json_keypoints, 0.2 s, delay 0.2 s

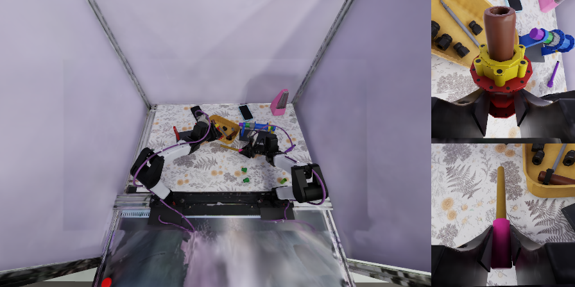R 280 -130 99, 37 86 -35, 88 -45 -16, 24. L 367 14 152, 72 -53 -45, -17 -77 62, 34. Camera -174 11 958, 51 2 -86, 1 -100 -2
{"right": {"points": [234.7, -233.5, 141.0, 260.2, -120.6, 102.6, 299.0, -140.3, 95.6]}, "left": {"points": [281.2, 77.5, 206.3, 362.7, -6.5, 168.5, 371.9, 34.8, 135.1]}}

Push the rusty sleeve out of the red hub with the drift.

{"right": {"points": [238.3, -214.6, 92.4, 270.0, -108.3, 45.7, 288.5, -115.8, 45.4]}, "left": {"points": [285.6, 76.0, 216.1, 367.8, 4.9, 164.2, 378.9, 21.5, 162.9]}}
